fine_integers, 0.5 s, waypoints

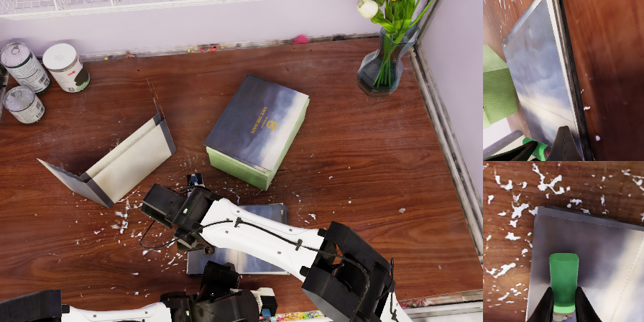R 236 89 40, 17 4 -98, 18 -98 -1, 23. L 169 37 25, 67 -23 -71, -67 21 -71, 0. Camera 9 -6 874, 43 2 -90, 1 -100 -2
23633,8883,3986,-30917,-2752,-2761,2318,16907,3730,2529,-15042,20624,-8655,0

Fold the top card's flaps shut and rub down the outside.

23485,3839,3377,-31549,-2937,-2367,0,16624,6253,869,-14704,20789,-7188,0
